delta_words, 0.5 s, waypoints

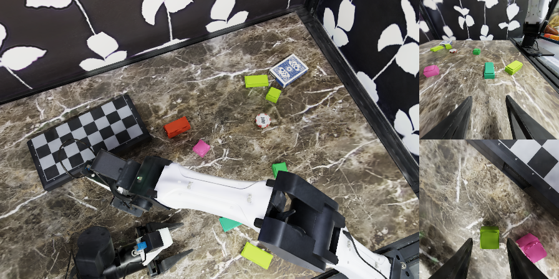R -195 724 171, -39 91 14, 35 0 94, 54. L -67 709 64, 89 26 36, 38 -2 -92, 55. Camera 759, -1 92 39, 100 1 0

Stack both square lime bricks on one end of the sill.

R down 14 tipaway 0 close 1 L right 0 open 1
